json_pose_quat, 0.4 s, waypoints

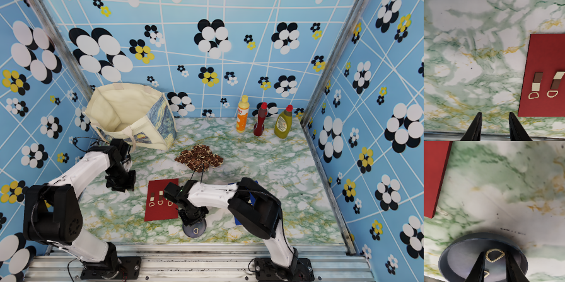R 174 18 17, 0 -1 -100, 53 -85 1, 22. L 273 296 94, -1 0 -100, 10 -100 0, 31. Camera -120 -60 886, 63 1 -77, 1 -100 -1
{"right": {"position": [0.174, 0.018, 0.017], "rotation": [0.003, 0.961, 0.276, -0.002], "gripper": 0.022}, "left": {"position": [0.273, 0.296, 0.094], "rotation": [0.000, -0.999, -0.049, 0.004], "gripper": 0.031}}

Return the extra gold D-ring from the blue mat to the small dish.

{"right": {"position": [0.176, 0.012, 0.037], "rotation": [0.003, 0.962, 0.272, -0.003], "gripper": 0.032}, "left": {"gripper": 0.032}}
